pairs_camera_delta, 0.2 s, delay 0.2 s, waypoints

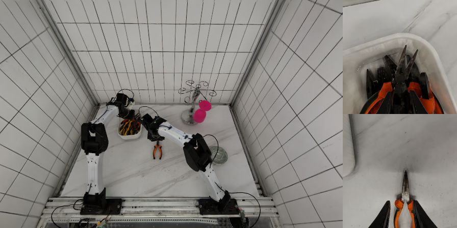R -96 149 940, -8 34 94, 100 5 6, 33. L -288 20 1059, 19 27 94, 96 14 -23, 23. Camera 899, 0 -65 -76

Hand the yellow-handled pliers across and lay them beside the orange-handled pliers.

R: position x=+6 y=-12 z=-19 rotation rx=+0.8 ry=-0.1 rz=+0.1 grip=+1 | L: position x=+5 y=-24 z=-14 rotation rx=+4.6 ry=+2.2 rz=-0.4 grip=-23
